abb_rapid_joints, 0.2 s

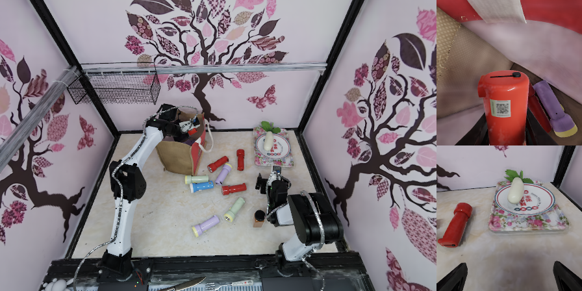R joints 4 92 13 59 9 5, 360 -307 89, 94 -9 -34, -10 -99 -3, 93. L joints -18 138 135 -49 13 53, 573 94 177, 52 -38 -77, -84 -36 -40, 35. Camera -128 -59 913, 64 0 -77, -2 -100 -1
T_ROB_R: MoveAbsJ [3.6,91.8,12.9,59.1,8.7,5.2], vmax, fine, tool0;
T_ROB_R: g_MoveTo 93.4;
T_ROB_L: MoveAbsJ [-17.5,138.0,135.5,-49.4,12.7,52.9], vmax, fine, tool0;
T_ROB_L: g_MoveTo 35.3;

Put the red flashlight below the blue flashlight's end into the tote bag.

T_ROB_L: MoveAbsJ [-14.3,145.5,142.2,-58.8,20.1,58.7], vmax, fine, tool0;
T_ROB_L: g_MoveTo 0.0;
